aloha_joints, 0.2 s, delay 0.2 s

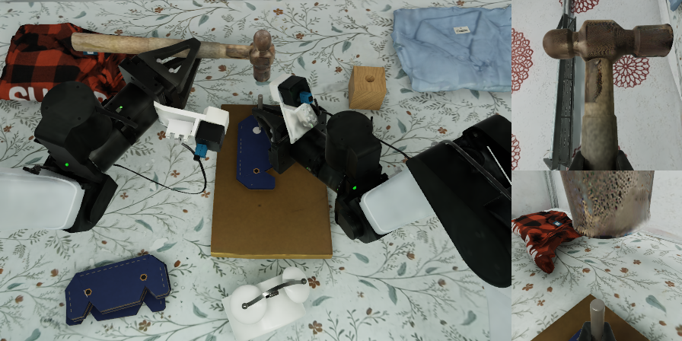R joints 28 126 50 65 -15 -1, 441 -19 76, 72 67 -16, 68 -73 -2, 7. L joints -21 109 44 71 18 95, 442 77 209, 76 -63 12, 17 2 -99, 23. Camera 3 -1 696, 48 -1 -88, 0 -100 1
[-0.368, 1.895, 0.775, 1.233, 0.308, 1.655, 0.24, 0.492, 2.193, 0.872, 1.136, -0.262, -0.014, 0.07]

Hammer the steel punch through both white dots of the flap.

[-0.365, 1.897, 0.775, 1.232, 0.325, 1.645, 0.00, 0.496, 2.190, 0.870, 1.161, -0.263, -0.013, 0.00]
